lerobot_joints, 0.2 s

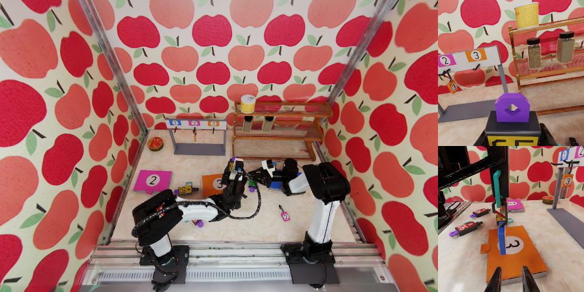R joints 9 116 38 70 -77 -5, 323 -86 118, 7 100 -3, 100 -7 -4, 22. L joints -62 95 45 46 -58 5, 314 8 226, 100 -8 -4, -8 -99 -14, 44. Camera -131 77 889, 64 0 -77, -1 -100 0
{"right_j1.pos": 8.9, "right_j2.pos": 115.8, "right_j3.pos": 37.6, "right_j4.pos": 70.4, "right_j5.pos": -76.9, "right_j6.pos": -5.1, "right_grip.pos": 23, "left_j1.pos": -62.3, "left_j2.pos": 94.6, "left_j3.pos": 44.7, "left_j4.pos": 46.2, "left_j5.pos": -57.9, "left_j6.pos": 4.9, "left_grip.pos": 47}

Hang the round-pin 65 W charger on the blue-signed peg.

{"right_j1.pos": 7.7, "right_j2.pos": 114.0, "right_j3.pos": 36.3, "right_j4.pos": 68.3, "right_j5.pos": -79.6, "right_j6.pos": -7.6, "right_grip.pos": 23, "left_j1.pos": -62.3, "left_j2.pos": 94.6, "left_j3.pos": 44.7, "left_j4.pos": 46.2, "left_j5.pos": -57.9, "left_j6.pos": 4.9, "left_grip.pos": 0}
